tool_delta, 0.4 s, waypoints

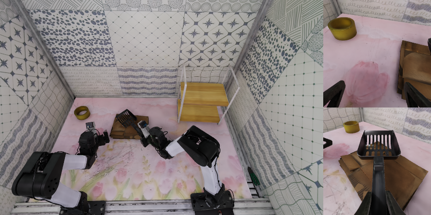R -105 814 496, -68 37 64, 69 0 73, 20. L -354 812 485, -15 44 88, 98 -4 19, 92. Camera 888, 2 76 65, 100 -2 0

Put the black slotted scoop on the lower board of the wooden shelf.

R506570408489498504489
